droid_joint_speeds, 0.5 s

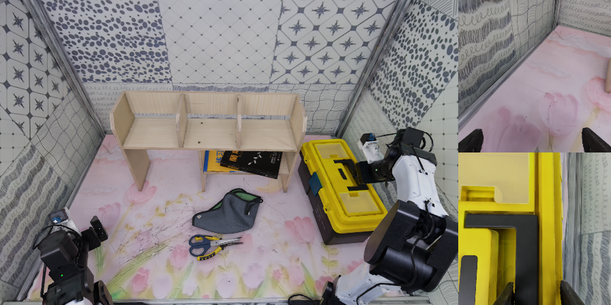R joints -32 89 78 -50 -15 -33, 356 -466 185, 52 -2 -85, 8 -99 7, 38. L joints 28 14 6 -14 0 0, 212 417 118, 82 43 -39, 47 -88 1, 88. Camera -117 -17 799, 68 -2 -73, -2 -100 1

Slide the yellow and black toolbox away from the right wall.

[0.00, -0.01, -0.01, 0.01, 0.00, 0.00, 0.39, 0.00, 0.00, 0.00, 0.00, 0.00, 0.00, 0.00]
